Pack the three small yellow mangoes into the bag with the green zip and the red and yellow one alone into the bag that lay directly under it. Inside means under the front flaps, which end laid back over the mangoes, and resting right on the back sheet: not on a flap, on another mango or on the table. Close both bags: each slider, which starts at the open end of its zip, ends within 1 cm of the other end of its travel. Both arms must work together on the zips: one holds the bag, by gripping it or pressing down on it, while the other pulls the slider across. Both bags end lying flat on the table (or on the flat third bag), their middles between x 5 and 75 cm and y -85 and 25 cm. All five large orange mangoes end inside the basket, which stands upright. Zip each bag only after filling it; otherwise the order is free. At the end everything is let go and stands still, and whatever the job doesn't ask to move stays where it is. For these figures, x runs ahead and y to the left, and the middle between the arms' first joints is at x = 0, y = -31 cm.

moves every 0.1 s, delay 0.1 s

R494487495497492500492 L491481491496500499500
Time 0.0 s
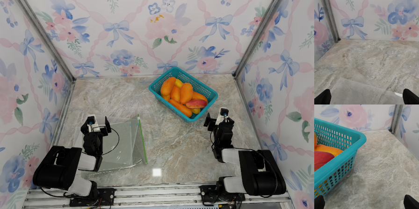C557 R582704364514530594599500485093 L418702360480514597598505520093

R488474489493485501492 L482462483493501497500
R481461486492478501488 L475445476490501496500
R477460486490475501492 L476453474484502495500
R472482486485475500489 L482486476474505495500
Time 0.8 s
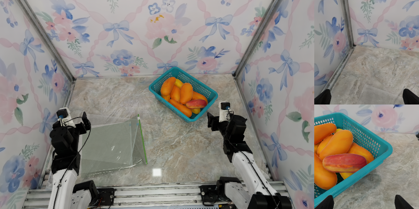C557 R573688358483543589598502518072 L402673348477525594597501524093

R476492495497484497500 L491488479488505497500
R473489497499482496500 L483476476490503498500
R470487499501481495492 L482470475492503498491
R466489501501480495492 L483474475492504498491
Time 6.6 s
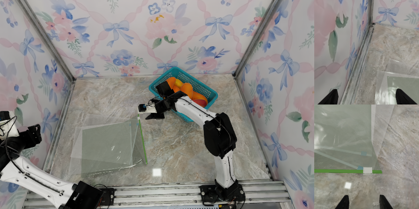C557 R485700364432573496475482595035 L373650322478554581596499527075

R470528506
R475522508502502500500
R486509511504504501500
R493500512504504501500
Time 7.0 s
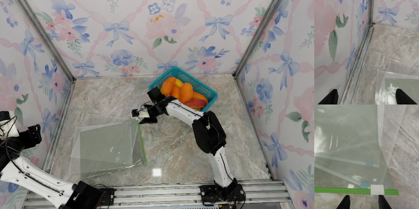C557 R476710363433573492472485595034 L373651322478554581596499527075

R498497511504504501500
R500498509503504500500
R501499508503503499466
R501500507502503499467
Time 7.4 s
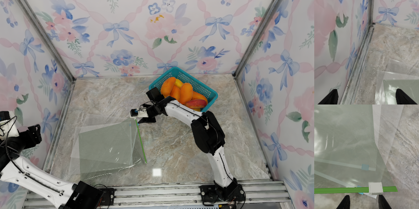C557 R474710364431573494473483595014 L373651322478554581596499527075

R501500506502503499486
R501499505
R501499503
hold
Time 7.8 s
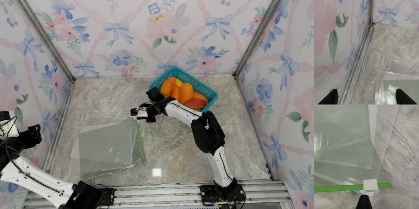C557 R474710366432573496475482595000 L373651322478554581596499527075

R505489498500501501500
R510479495499502503500
R515470493499502504500
R517460490500502505500
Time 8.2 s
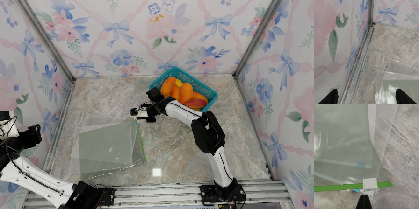C557 R475710365432573497476482596000 L373651322478554581596499527075

R518453492500503507500
R520454490499503507500
R515469490497501505500
R510483490496500503500
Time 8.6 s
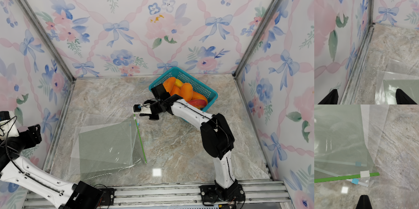C557 R480697365428569502482478596000 L373651322478554581596499527075

R505493491496499502500
R504495491496499501500
R504495491497499502500
R504495492497498502500
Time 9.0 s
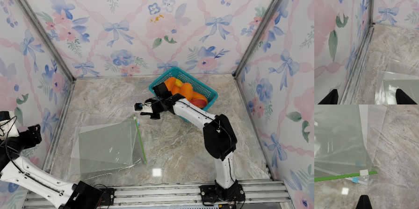C557 R480696364428569501482480596000 L373651322478554581596499527075

R504494493
R503492497
R502493498
R501497499
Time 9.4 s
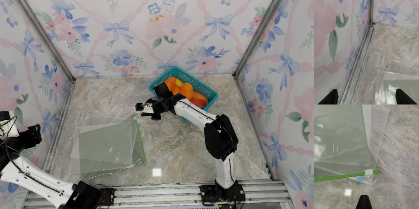C557 R481695363427568499482482597000 L373651322478554581596499527075

hold
R500503500
R500503500
R500503501
R500503501
R500502501
R500502501
R500502501
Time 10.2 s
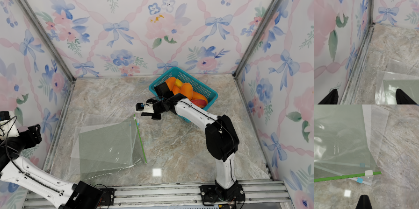C557 R482695362426568499481481596000 L373651322478554581596499527075

R500502501
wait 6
R489510503501497497518
R479516505501494496518
R478517506501494495514
R479520502501493495516
R481517498501493495516
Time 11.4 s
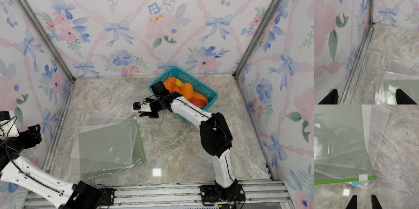C557 R477698365428569496477481596021 L373651322478554581596499527075

R482514500501494496509
R484513500501495496500
R489511499501496496500
R492511498501497497500
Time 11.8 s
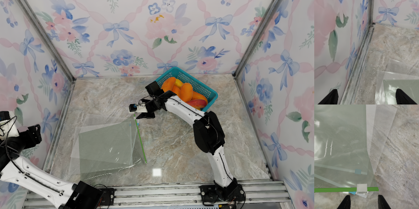C557 R473702366430571493471482594032 L373651322478554581596499527075

R494511498500498498500
R494512499
R493513500
R492513500
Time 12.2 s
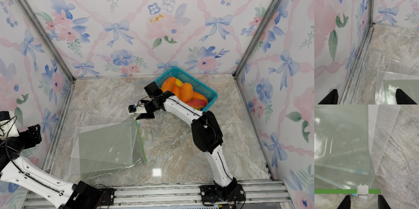C557 R472704366432572492470483594032 L373651322478554581596499527075

R492509500
R492505501
R492503500
R492503500
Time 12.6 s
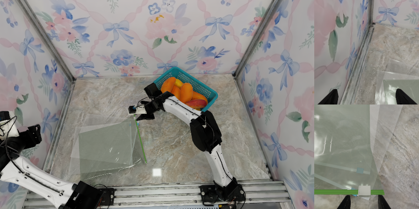C557 R472706366432573491470484594032 L373651322478554581596499527075

R492503500
R492503500
R493503500
R496501501
R499499502
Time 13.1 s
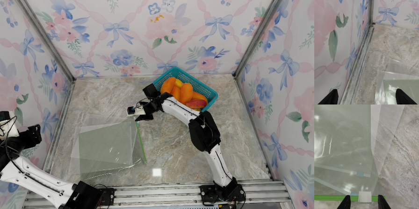C557 R471707366432573491469483593032 L373651322478554581596499527075

R500498502
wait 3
R500502500
R499504500
R499507500
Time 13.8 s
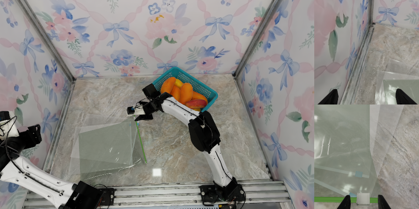C557 R470707366432573492469482593032 L373651322478554581596499527075

R499510500
R499510499
R500509498
R501508497499500499468
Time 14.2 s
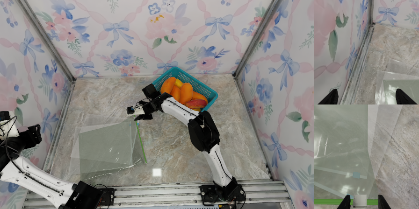C557 R470708367431572492469481593032 L373651322478554581596499527075

R501506497499500499468
R501506496499500499486
R501507496499500499487
R501506496499500499487
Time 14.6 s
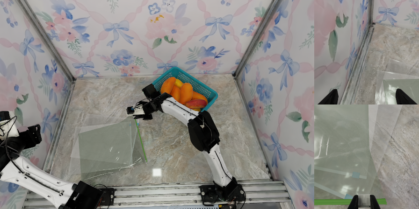C557 R470708367431572493469480593014 L373651322478554581596499527075

R501505496499500499487
R506492495499501500490
R510480494499502502490
R514468493500502504490
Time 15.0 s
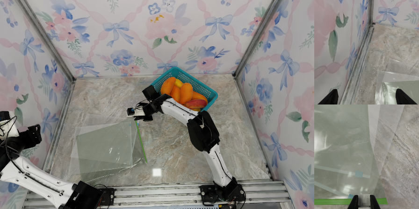C557 R471712365433573491470484594014 L373651322478554581596499527075

R516452496501503506490
R516442498502503508490
R517441498501504508490
R515457497499503507490
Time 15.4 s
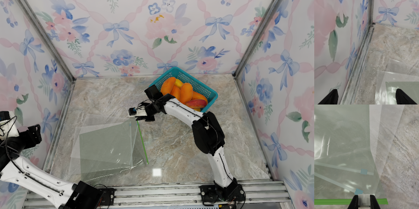C557 R473704363431572493471481594014 L373651322478554581596499527075

R510471496498502505490
R506481496497501504490
R504484496497501504490
R504483497498501504490
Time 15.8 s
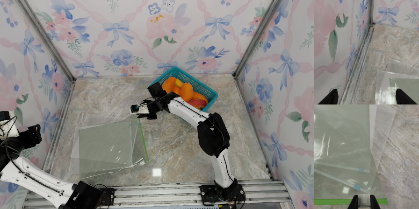C557 R476699363430571495474480594014 L373651322478554581596499527075

R504482497498500504490
R503481499499500504490
R502484500500500503490
R501489500
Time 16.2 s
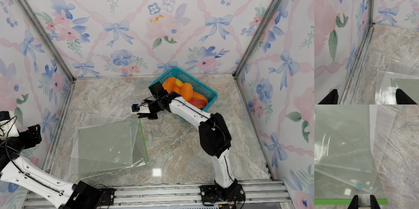C557 R477697363428569494474482595014 L373651322478554581596499527075

R499495500
R499498501
R499499502
R499499502
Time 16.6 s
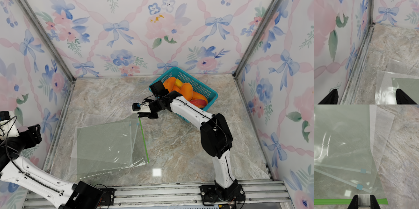C557 R477695362427568493474482595014 L373651322478554581596499527075

R499500502
hold
R499502501
R499502501
R500502501
R500502501
R500503500
R500503500
R500503500
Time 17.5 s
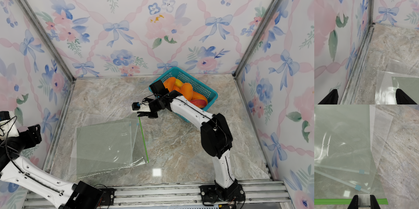C557 R477694363427568494475481595014 L373651322478554581596499527075

R500503500
R500503500
R500503500
R514502496500503500490
R529500493499506500490
R542498489499509500490
R532488496502508502490
R530483498504508503490
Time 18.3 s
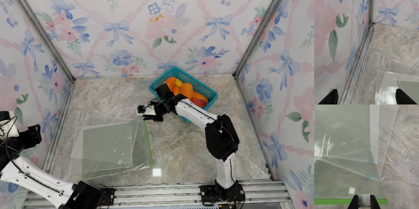C557 R486697359428570495479486597014 L373651322478554581596499527075

R531487496503509503490
R540494490500510501490
R532494495500509501490
R531493496502508502490
